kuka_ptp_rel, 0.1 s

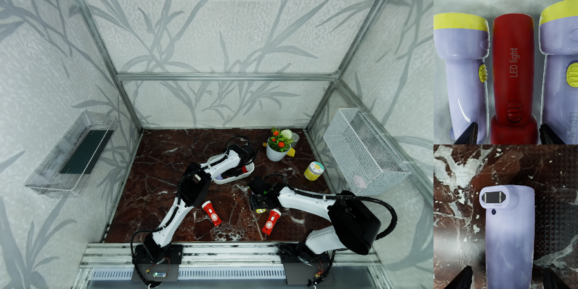R joints 42 85 40 -32 10 34, 216 -148 23, 28 2 -96, 13 -99 1, 63. L joints -46 139 121 -71 -19 -62, 367 0 46, 24 21 -95, 29 -95 -14, 56. Camera -120 63 882, 64 -1 -77, -1 -100 0

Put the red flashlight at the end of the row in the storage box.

R: PTP_REL {A1 -0.21, A2 0.09, A3 0.00, A4 -0.19, A5 -0.17, A6 -0.16}
R: GRIP(20.9)
L: PTP_REL {A1 -0.02, A2 -0.09, A3 0.94, A4 -0.97, A5 0.02, A6 -0.09}
L: GRIP(60.1)
